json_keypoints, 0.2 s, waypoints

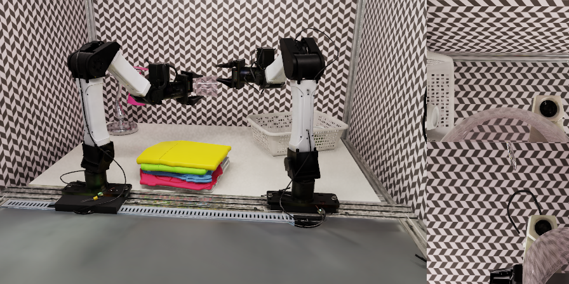R 402 -30 313, 31 95 0, 1 0 -100, 43. L 396 42 261, 73 -68 -2, 2 -1 100, 71. Camera -955 -148 541, 93 10 -34, 10 -99 0
{"right": {"points": [365.6, -144.7, 312.7, 401.9, -30.4, 344.1, 402.5, -30.6, 281.4]}, "left": {"points": [307.7, 123.7, 264.2, 396.9, 41.9, 306.8, 394.9, 42.7, 216.1]}}

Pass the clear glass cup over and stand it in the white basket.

{"right": {"points": [370.1, -132.8, 300.9, 406.9, -18.3, 330.6, 405.9, -18.6, 268.9]}, "left": {"points": [307.7, 123.8, 264.1, 396.9, 42.0, 304.2, 394.9, 42.7, 218.5]}}
